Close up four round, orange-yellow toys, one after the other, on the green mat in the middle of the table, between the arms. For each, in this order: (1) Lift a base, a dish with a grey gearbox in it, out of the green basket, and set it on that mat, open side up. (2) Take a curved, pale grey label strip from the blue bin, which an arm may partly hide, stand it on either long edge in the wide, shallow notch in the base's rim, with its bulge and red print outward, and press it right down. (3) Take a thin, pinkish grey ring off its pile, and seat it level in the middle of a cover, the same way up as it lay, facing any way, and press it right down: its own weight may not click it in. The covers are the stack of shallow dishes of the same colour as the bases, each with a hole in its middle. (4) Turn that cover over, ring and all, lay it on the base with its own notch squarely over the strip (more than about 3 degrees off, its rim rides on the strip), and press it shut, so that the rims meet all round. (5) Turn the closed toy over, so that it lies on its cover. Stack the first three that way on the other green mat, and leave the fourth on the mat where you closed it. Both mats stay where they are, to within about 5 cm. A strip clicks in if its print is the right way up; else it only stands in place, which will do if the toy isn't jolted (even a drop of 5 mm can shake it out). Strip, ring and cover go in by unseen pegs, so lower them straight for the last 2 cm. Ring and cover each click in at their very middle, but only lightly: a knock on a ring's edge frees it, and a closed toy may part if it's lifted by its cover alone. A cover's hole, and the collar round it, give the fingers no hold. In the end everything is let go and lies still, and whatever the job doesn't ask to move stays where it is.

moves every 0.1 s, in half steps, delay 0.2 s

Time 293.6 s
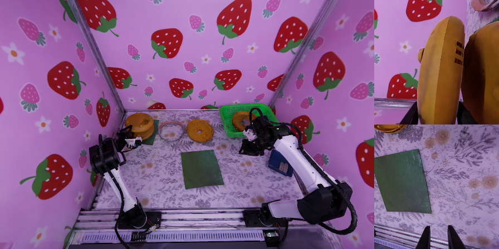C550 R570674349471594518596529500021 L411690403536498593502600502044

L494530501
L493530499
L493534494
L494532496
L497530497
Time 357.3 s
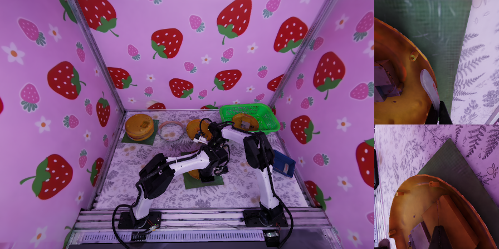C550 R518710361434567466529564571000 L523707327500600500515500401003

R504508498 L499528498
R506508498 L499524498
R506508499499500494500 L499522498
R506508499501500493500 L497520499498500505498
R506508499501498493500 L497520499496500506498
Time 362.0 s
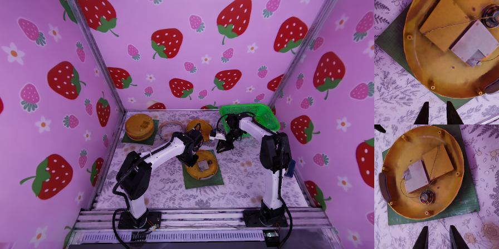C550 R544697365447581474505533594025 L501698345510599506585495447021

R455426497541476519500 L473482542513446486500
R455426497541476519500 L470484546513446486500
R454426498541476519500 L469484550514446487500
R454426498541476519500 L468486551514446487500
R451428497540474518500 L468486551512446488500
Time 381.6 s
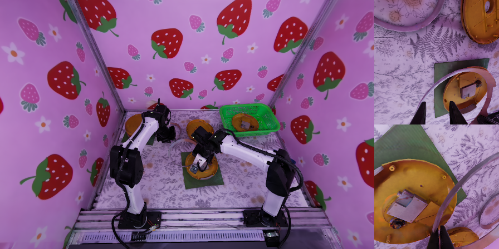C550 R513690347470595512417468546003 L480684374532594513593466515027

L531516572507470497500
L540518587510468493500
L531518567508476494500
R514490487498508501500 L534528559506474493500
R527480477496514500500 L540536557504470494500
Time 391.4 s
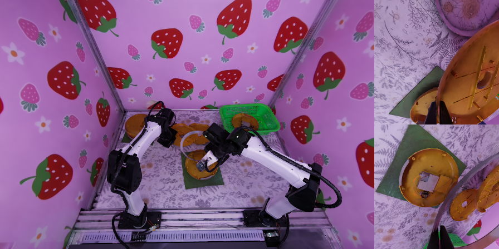C550 R527667339477594525437466569003 L478683368520596520555473579004

L562470478522500491497
L572474475521504489497
L556468493521502489497
L553466490521502489497
L560464487521502489497
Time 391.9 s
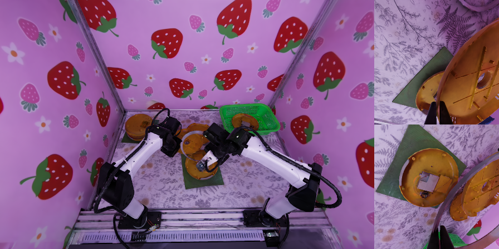C550 R527667339477594525437466569003 L486683355522595522557469577004

L570468476520506487497
R494498501 L566462467520506485497
R486494502501498506500 L555456470519504483497
R487494501501498506500 L541450478519500483497
R493496499 L526452495518496486497
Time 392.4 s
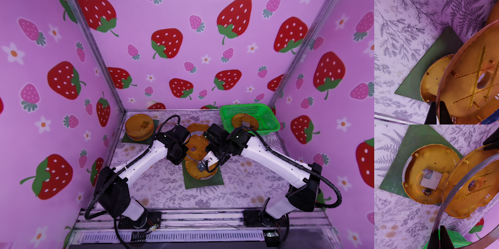C550 R529668339480595525436468570003 L493684347522595522561469573004

L515456500517494488497
R504498498 L509460501515494489497
R506498499 L507460497513494490497
R506498499 L507458497513494490497
R506498499 L507460497514496492497
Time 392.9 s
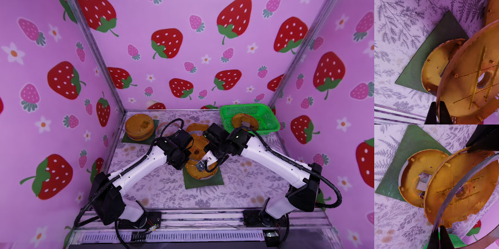C550 R526668339476594525437465569003 L497682340526594524561465571004

R504498500 L505464496512496493497
R504498500 L505466496512496493497
R504500500 L504466498512496493497
R504502500 L504468505512496493497
L506468508512496493497
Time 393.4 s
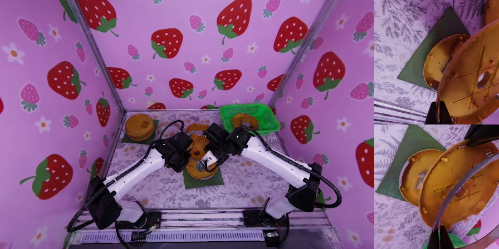C550 R526667339476594525437466569003 L497680336526593525560464571004

L506470513512496493497
L507470512512496493497
L507470512512496493497
L508470514512496493497
L508472514510498493497
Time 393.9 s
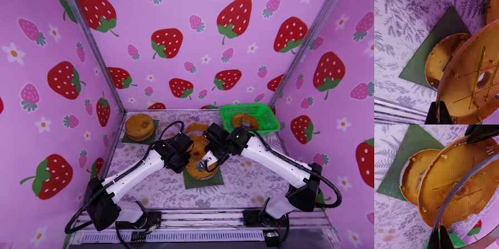C550 R527667339477594525437466569003 L497679336526593525560464571004

L508476514508498494497
L510480513507500495497
L509484511507500495497
L506490508
L503496503
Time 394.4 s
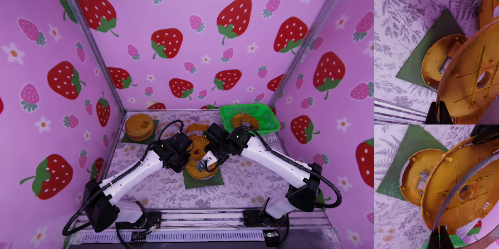C550 R527667339477594525437466569003 L497677337527592529559460571004

hold
hold
hold
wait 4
R496500500501500497500
R493502499500500496500
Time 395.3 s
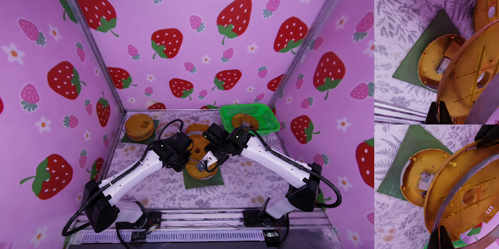C550 R527668339477594525436466569003 L498676337529591530558458570004

R490504498499500494500
R488506498499500492500
R490502502499502494500
R493496503
R494494502
R494494502
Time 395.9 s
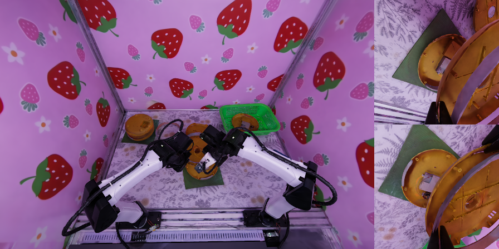C550 R526669338481595524434469569003 L498676337529591530558458570004

R493494503
R494496502
R496504502
R499512498
R499518498
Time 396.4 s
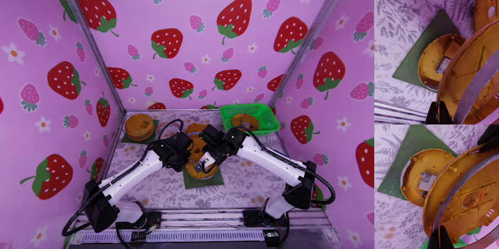C550 R525669339481595525435469569003 L498676337529591530558458570004

R500524500
R500530500
R500528500
R498520501
R498516501
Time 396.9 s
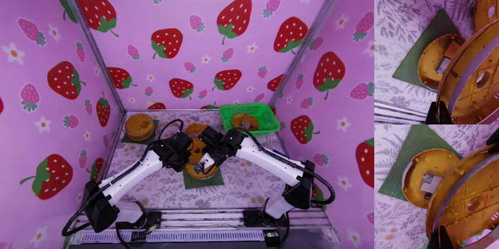C550 R525672338482595524435470570003 L498676337529591530558458570004

R500516500
R502516499
R502510499
R504506498
R504504498
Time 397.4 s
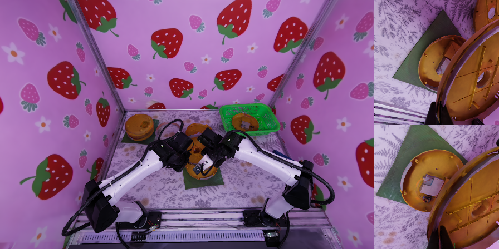C550 R525674339482595524435470570003 L498676337528591531558459570004

R504504498
R504504498
R504504498
R504502498
R504502498
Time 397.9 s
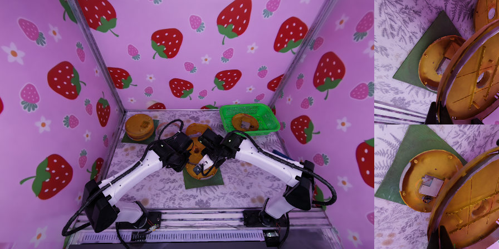C550 R525675339481595525435469569003 L498676337528591531558459570004

R504502498
R504502498
R504502498
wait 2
R500500500
R500500500499500498507
R500500500499500498507
R498500501500500500505
L496500502
L494500502
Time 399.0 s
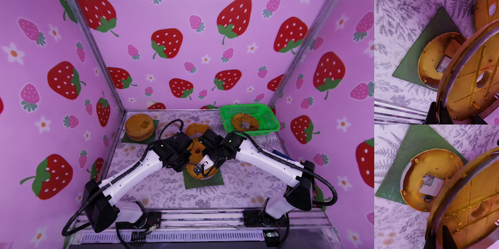C550 R525675339481595525435469569008 L499676337530591529558458570004

L494500502
R503490497 L494500502
R507480491 L496500502
R510470487 L496500502
R512460482 L496500502
R510464483 L496500502
R507470486
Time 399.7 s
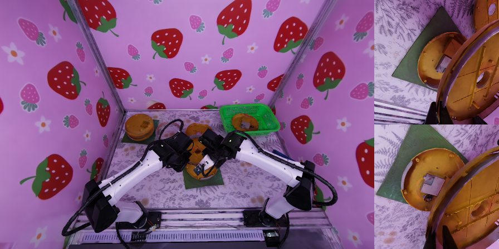C550 R526674338482595525435470570008 L499676337530591530558458570004

R516472491513494514500
R526468495523490527500
R536470498529484538500
R535472500531478541500 L493502503
R517478510532470543500 L493502503
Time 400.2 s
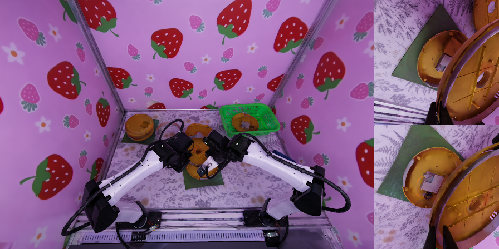C550 R530672336477593530435463567009 L499676336530591530559458569004

R497480519535466546500
R483482527534464549533 L500502496
R474482531534462553533 L500502496
R470478537533460556517 L500502496
R470476537533458557500 L500502496
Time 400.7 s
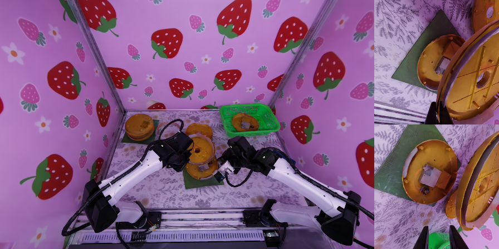C550 R540673336458583537438444554024 L498676337528591531558458569004

R474466531540458557500 L502502495
R477458523543456555500 L502502495
R475450524546458556500 L503502497
R471444530545462555500
R465448535539466555500
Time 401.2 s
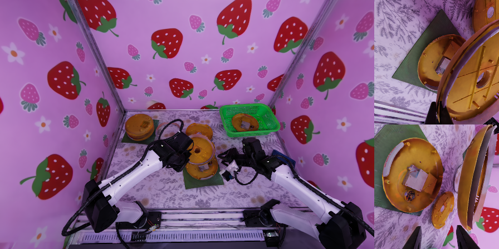C550 R542679342432564537449423539041 L498676337528591531558458570004

R463452540534468553500
R469454529529476542500
R476452521528476540500
R483454516529476542500
R494470511524474542500
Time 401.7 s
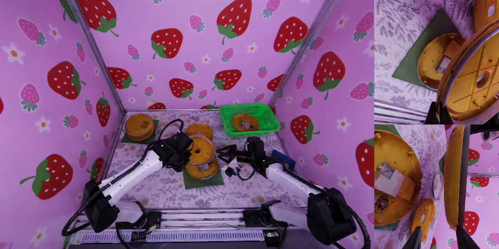C550 R539678350413536533469407521041 L498676337529591530558458570004

R501478502523472538500
R498466494524476531500
R497460488526478524500
R499466483524480520500
R505478481520480515500
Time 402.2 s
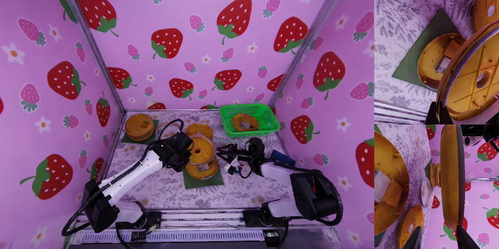C550 R539678353405517526486402513041 L498676337529591530558458570004

R508490479515482515500
R507488482514484512500
R504486483513486510500
R499482487511490506500
R498486490509494505500
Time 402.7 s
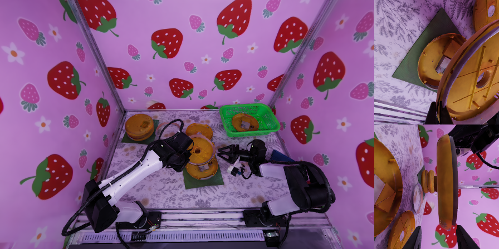C550 R540678351402508519493400506041 L498676337529591530558458570004

R499490492506496504500
R499492494505496502500
R499496494
hold
hold
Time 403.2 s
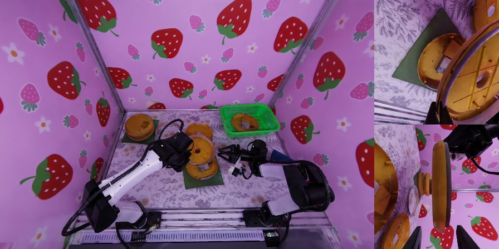C550 R540676350402505517495400502041 L498676337529591530558458570004

hold
hold
hold
L493502505500510500497
L488502512500520500497
L483502516500528500497
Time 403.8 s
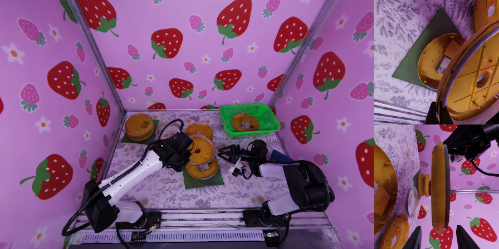C550 R540676350401505515495400501041 L498676337529591530558458570004

L483502516503534501497
L488504514503540501497
L491504515501542502497
L492504517501544502497
L495502518500544500497
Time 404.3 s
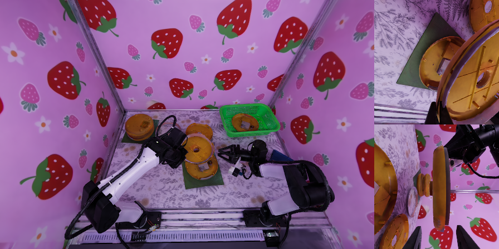C550 R540676350401505515495400501041 L494676341533590527567457561004

L497496519504544498497
L498494520503544497497
R488500503 L500494520503544497497
R476500504499502498500 L499496522503544497497
R466502508 L500496520501544497497
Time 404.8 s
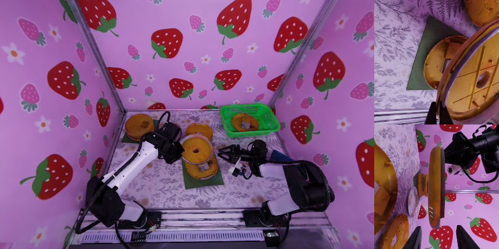C550 R540676350401505515495400501041 L491677345537591519579458545004

R461502510499504498500 L501496517501540497497
R471500514499506498500 L503496512501534497497
R476496519499508498500 L505496502501524497497
R478492520502506499500 L506496498500516496497
R476490519 L506494499498510496497
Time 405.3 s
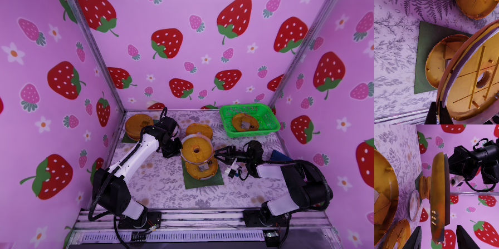C550 R535677349401507515494400503041 L490677349540591513586458528004

R477492518502504499500 L505494502498506496497
R481492517 L505494502498506496497
R485492515 L503496503
R487492514
R486492513
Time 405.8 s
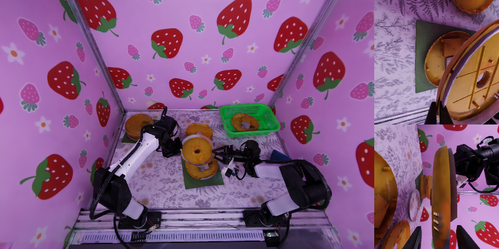C550 R532677350402508516493400503041 L491676349541590511587457523004

R486492513
R488490512
R490488513
R492488512
R492488512
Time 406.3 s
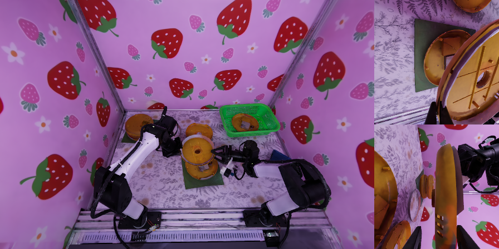C550 R531678350402508517492400503041 L491676349542590510587457523004

R492490512
R493492509
R498496505
R499496503
hold
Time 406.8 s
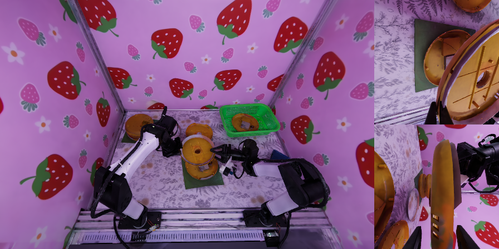C550 R530677351402508517492400502041 L491676349542590510587457523004

hold
hold
hold
hold
R500498500500502500482
R500498500500502500482
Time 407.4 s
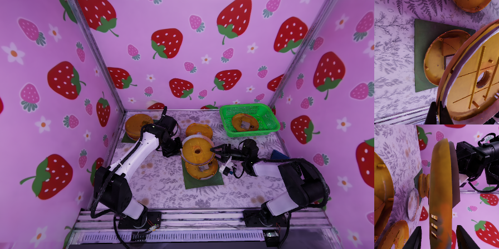C550 R530677352402508517493400503041 L491676349542590510587457523004

R500498500500500500490
hold
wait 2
L502500495500492500497
L503500488500484500497
L505500482500478500497
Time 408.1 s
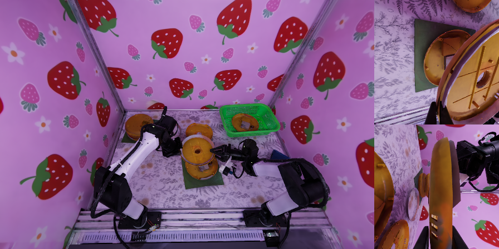C550 R530677352402508518492400503024 L491676349542590510587457523004

L506500478500474500497
L509496475502472499497
L508498477502470499497
L507498480503470501497
L507498482503470501497
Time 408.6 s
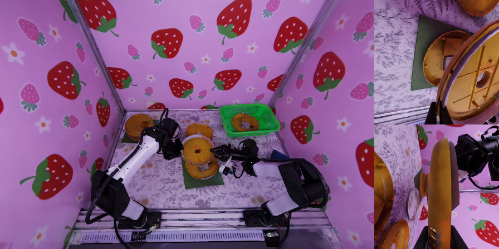C550 R530677352402508518492400503024 L492677346540591513584458535004

L508498483503468501497
L507498482502468499497
L505498482502468499497
L506498484503466501497
L508498483503466501497
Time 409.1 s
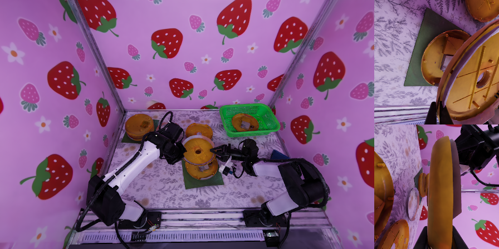C550 R530677352402508518492400503024 L494676342537591518577459549004

L508500483503466501497
L505500487503466501497
L503500488504466500497
L499500494505472502497
L499500492505474502497
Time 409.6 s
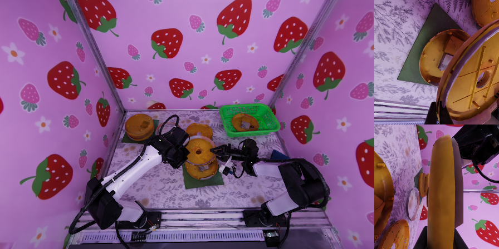C550 R530677352402508518492400503024 L497676339533592523568460562004

L501500493505474502497
L499500494505476502497
L496500495505480502497
L493500499507484501497
L493498499507488501497
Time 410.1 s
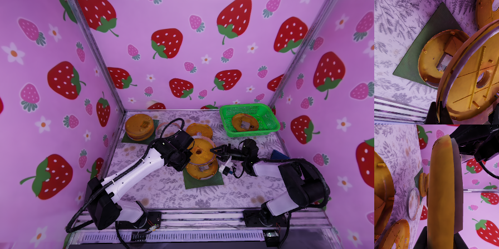C550 R530677352402508518492400504024 L500676337530592526560461570004

L494498496507492501497
L494498496507494501497
L494498496507496501497
L494498496507496501497
L494498496507498501497
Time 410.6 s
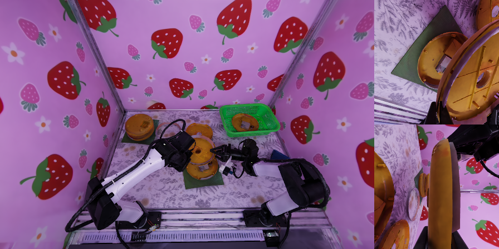C550 R530677352402508518492400504024 L500676337528592528556461573004

L494498496507498501497
L495498498
hold
hold
hold
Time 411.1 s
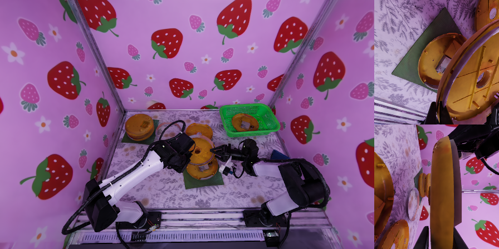C550 R530676352402508518492400503024 L499676336527591531555459573004

hold
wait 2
R498502501500498500500
R496500500501496502500
R497502499501496502476
R498504501500496500476
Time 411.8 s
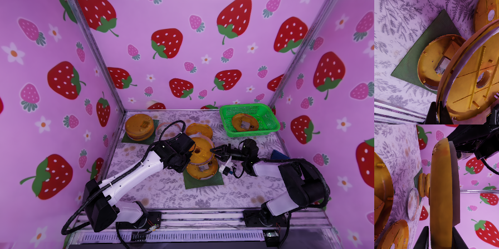C550 R530676352402508518493400502024 L499676337527591532555458573004

R497504499498496501483 L499504498
R497504499498496501483 L499504498
R497504497498496501483 L499504498
R497504497 L499504498
R498504496 L499504498
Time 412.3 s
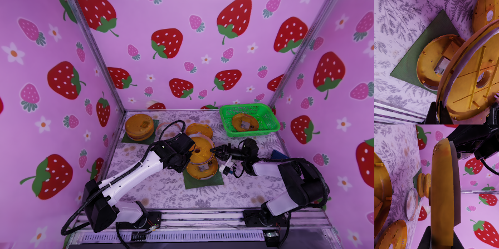C550 R530676352402507517493400502017 L499675337527591533554458573004

R498504496 L501504497
R498502496
R498502496
hold
hold
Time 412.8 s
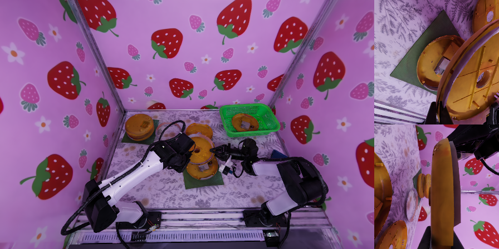C550 R530676352402507517493400502017 L499676337527591532554458573004

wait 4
L497500497498502501514
L496498495498502501506
L496498495
L498494501
R502500504 L497494503
R501500506 L497494503
R502500506 L493482499
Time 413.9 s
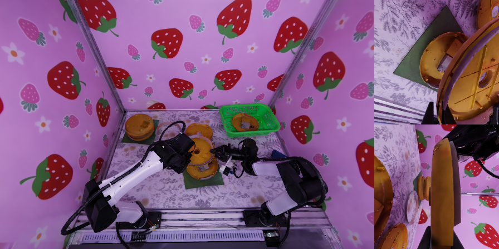C550 R529676351401507514494400502017 L499676335528592529556460572009

R502500506 L489472494
R502500506 L479458481
R502500506 L469446470504496498500
R502500506 L458442459504502500540
R502500506 L449446452505506502540
R502500504481504502490 L455456465505520507522
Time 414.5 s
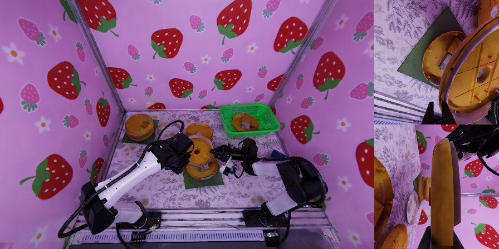C550 R529676351401507514494400503017 L497672333528592529557460572018

R501498502463504505490 L463466479507532510500
R501498502427506512490 L471474493507542510500
R500496500396508516490 L475478502509548511500
R500496500376508521490 L476478504510552509500
R500496500366510523490 L480476504512556508500
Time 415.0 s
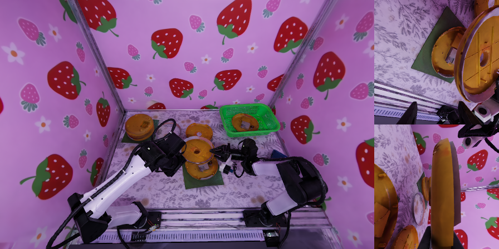C550 R529677352401508515496403523017 L490666328529592527569460561049

R500494500362510523490 L483478505514556507500
R500494500360510523490 L485480506514558507500
R499494498358510524490 L487484510514558507500
R499494498358510524490 L486486513516556506500
R499494498358508524490 L487490514516556506500
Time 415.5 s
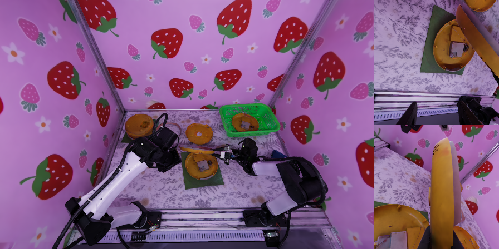C550 R529677352402508516510449586017 L487664329533592522586461533049

R501492497358508524490 L489490516518556505500
R499492498358508524490 L491492519519556503500
R500492500358510524490 L491494524519556503500
R500492500358510524490 L490496526520556502500
R500492500359510526490 L492498527520558502500
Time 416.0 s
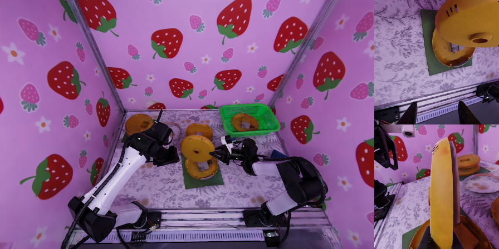C550 R529677352402509516518534592017 L484664332536591518593463501049

R500490500361510525490 L492498527522558501500
R500490500362510524490 L493498529524556500500
R500490500383508522490 L492498532526556500500
R500490500401508519490 L493498535527556497500
R512516493438506512490 L496498537527552497500
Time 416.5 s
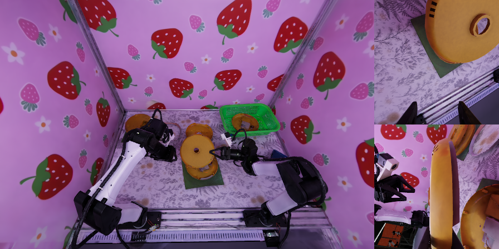C550 R530677352402509516513594532017 L481667337540591513588466467049

R524544485467506505490 L498498536527550497500
R529554481487504501490 L500494530524542496500
R533566479497504499490 L498494531522540495500
R534562477506502499490 L499494533522540495500
R529550477513498499490 L498492531522534495500
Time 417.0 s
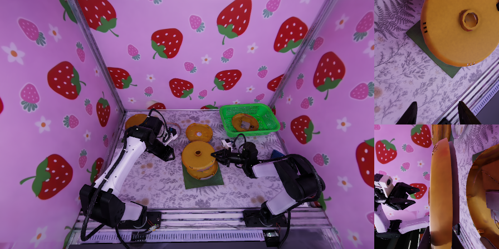C550 R532685350402511517510599493017 L479670341543590510574471440049

R518524481516496502490 L499494533524538494500
R506496489520494502490 L498496536525542493500
R501486491519494505490 L498500540525548493500
R501490491516494502490 L498500540527550493500
R502492490514494503490 L498500540529552492500
